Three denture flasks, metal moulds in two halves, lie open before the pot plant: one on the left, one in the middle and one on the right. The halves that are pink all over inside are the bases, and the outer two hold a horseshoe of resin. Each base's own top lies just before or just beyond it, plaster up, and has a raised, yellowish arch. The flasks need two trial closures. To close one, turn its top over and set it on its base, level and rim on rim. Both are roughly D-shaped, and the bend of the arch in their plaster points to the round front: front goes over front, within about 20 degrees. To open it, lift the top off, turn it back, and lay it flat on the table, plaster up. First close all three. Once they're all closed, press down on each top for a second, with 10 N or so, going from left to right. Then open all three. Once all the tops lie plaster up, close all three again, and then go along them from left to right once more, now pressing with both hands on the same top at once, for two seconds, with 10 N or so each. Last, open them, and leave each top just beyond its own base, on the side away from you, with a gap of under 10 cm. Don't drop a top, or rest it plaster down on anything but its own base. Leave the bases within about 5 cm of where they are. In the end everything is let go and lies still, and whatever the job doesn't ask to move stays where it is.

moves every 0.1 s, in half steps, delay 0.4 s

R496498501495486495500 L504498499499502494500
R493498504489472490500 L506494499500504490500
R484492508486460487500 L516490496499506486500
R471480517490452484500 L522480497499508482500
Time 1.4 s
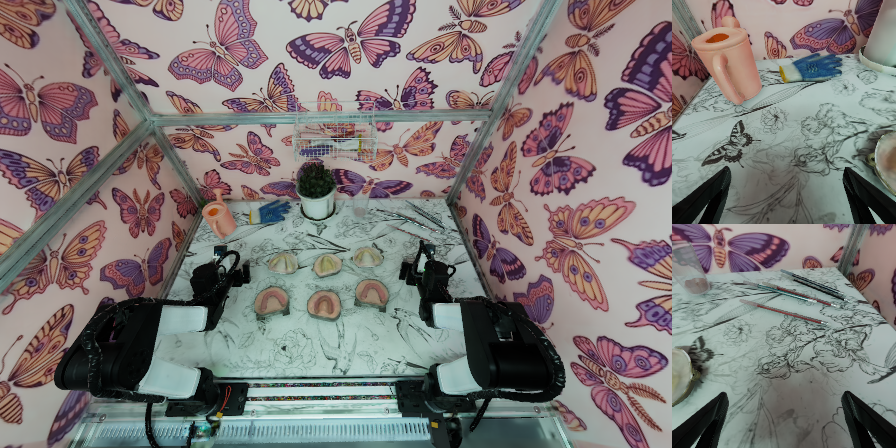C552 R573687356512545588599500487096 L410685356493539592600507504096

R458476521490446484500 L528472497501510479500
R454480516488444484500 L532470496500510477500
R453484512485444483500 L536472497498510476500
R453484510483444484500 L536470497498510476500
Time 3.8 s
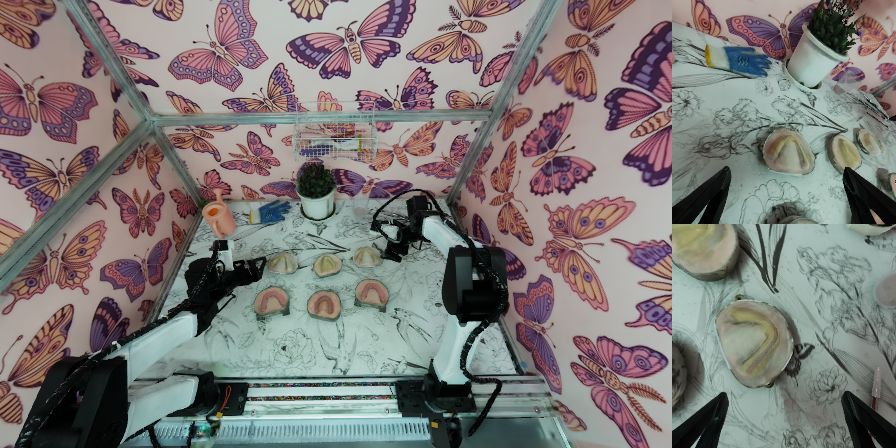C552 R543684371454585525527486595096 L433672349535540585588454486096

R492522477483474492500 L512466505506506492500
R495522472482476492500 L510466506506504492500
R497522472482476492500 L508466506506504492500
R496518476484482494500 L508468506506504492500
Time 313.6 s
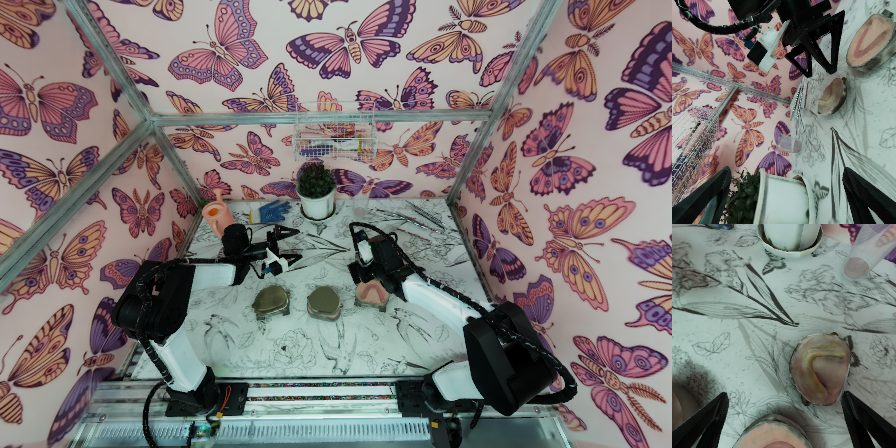C552 R521677350465571562585495553095 L472662358597507524502594465095

R441500404491436506500
R446506406491436506500
R451510413491442506500
R461508427493450506500
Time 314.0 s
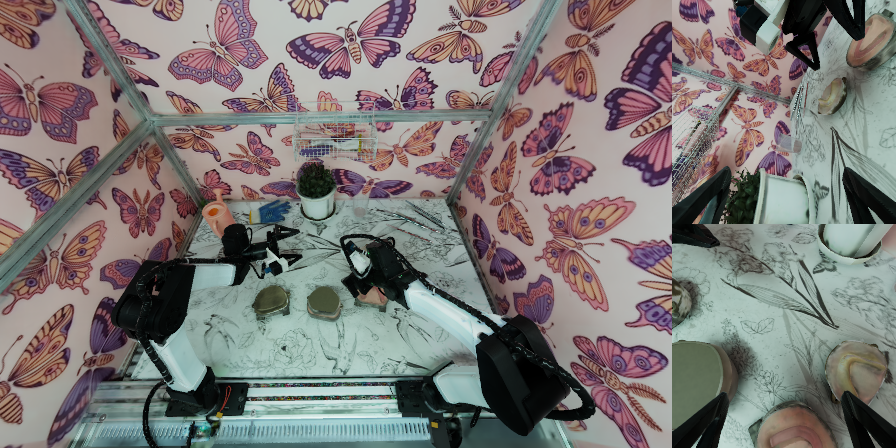C552 R513676339451572549567495574095 L472662358597507524502594465095

R465512436493456506500
R472514445491460506500
R475518451489464507500
R478522454489468505500
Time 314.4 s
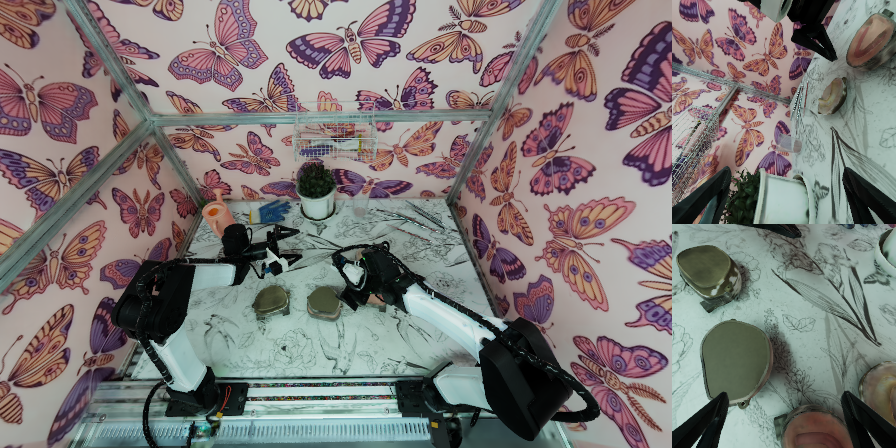C552 R507677330440573534546496589095 L472662358597507525502594465095

R481520455489472505500
R484520461489474505500
R487522464487474505500
R488524468487474505500
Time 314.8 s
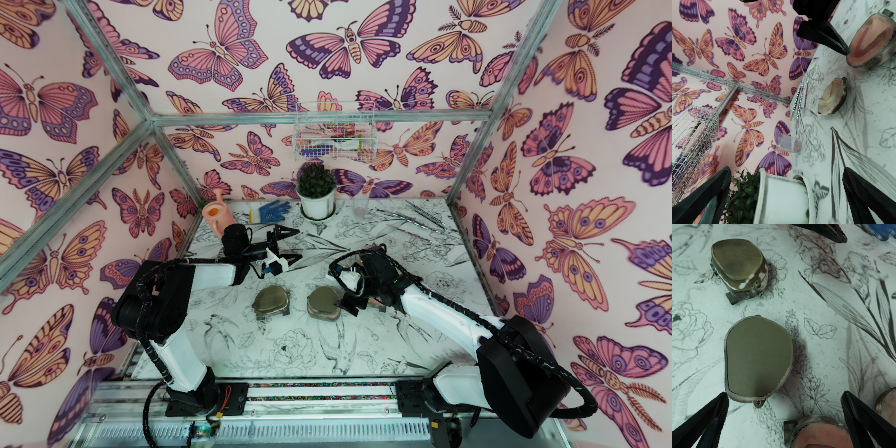C552 R504678326436572526532495594095 L472662358597507525502594465095

R491516471487480507500
R490506476489484507500
R493500479490490509500
R493500479489492507500
